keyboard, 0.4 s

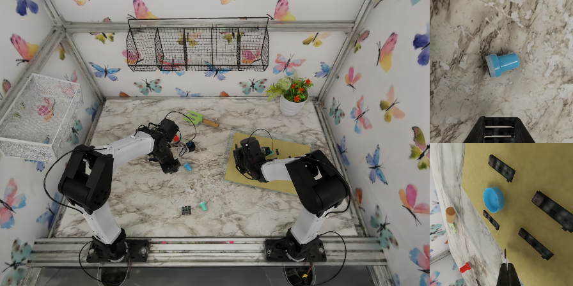R 96 841 512, -29 69 67, 27 73 -63, 1. L -166 820 446, 17 98 9, 46 0 -89, 31. Camera 878, 0 82 57, 100 0 0

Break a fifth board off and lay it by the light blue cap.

R> s1 x1 L> f13 x11
